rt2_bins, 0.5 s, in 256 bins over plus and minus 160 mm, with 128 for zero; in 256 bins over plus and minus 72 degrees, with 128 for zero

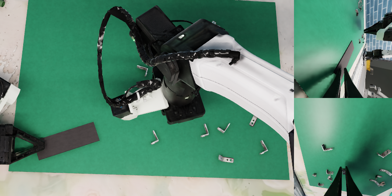R 259 -119 43, -1 -2 -100, 97 23 -2, 7. L 196 132 19, 8 -85 -52, -19 -52 83, 6. Camera 1 -3 854, 32 -8 -94, -4 -100 7

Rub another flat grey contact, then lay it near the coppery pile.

0 121 185 129 128 130 66 255 125 131 122 131 130 130 235
